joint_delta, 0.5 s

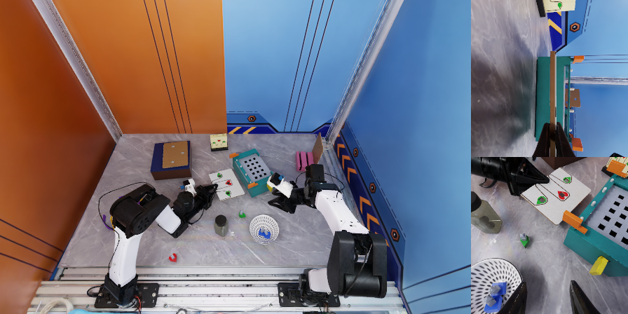R joints -4 80 51 -39 -45 -60, 300 -206 132, 33 69 -65, 91 -42 1, 43. L joints -34 122 38 76 3 -87, 396 29 62, 79 -59 -15, 9 -13 99, 5. Camera -134 -58 879, 65 0 -76, 0 -100 0

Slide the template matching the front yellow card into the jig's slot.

R500500500500500500501 L499499506541473491495
